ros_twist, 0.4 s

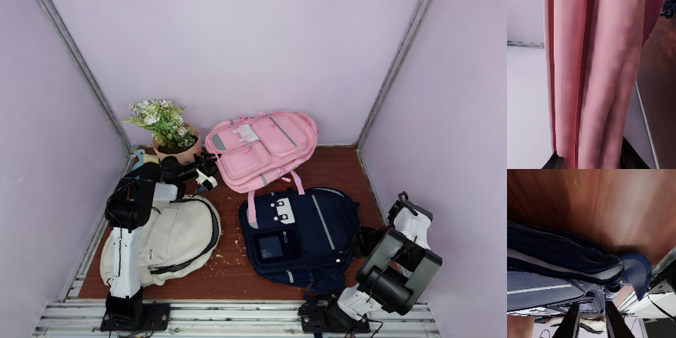R 177 -385 93, 0 42 -91, -100 -1 0, 21. L 511 78 176, 36 -93 11, 2 -11 -99, 38. Camera -120 -71 876, 64 2 -77, 1 -100 -1

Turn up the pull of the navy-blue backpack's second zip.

right_twist: {linear: {x: 0.000, y: 0.001, z: -0.012}, angular: {x: 0.00, y: 0.00, z: -0.01}}
right_gripper: {position: 0.021}
left_twist: {linear: {x: 0.000, y: 0.000, z: 0.000}, angular: {x: 0.00, y: -0.01, z: 0.00}}
left_gripper: {position: 0.000}
